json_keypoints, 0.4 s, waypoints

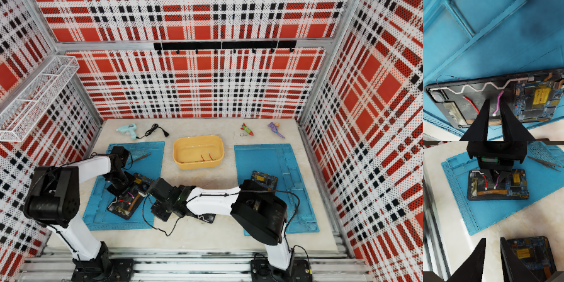R 206 137 83, 27 57 -78, 91 -42 1, 23. L 292 296 19, 1 1 -100, 85 -53 0, 16. Camera -135 -86 873, 65 2 -76, 1 -100 -2
{"right": {"points": [173.6, 69.1, 176.2, 186.7, 146.1, 82.7, 225.3, 128.1, 82.9]}, "left": {"points": [290.8, 295.3, 139.0, 306.7, 286.5, 19.1, 276.4, 305.5, 19.0]}}

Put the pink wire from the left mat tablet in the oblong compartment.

{"right": {"points": [173.7, 69.7, 176.0, 186.9, 146.4, 82.3, 225.3, 128.7, 82.7]}, "left": {"points": [289.9, 295.2, 138.2, 301.8, 288.7, 18.3, 279.9, 302.5, 18.1]}}
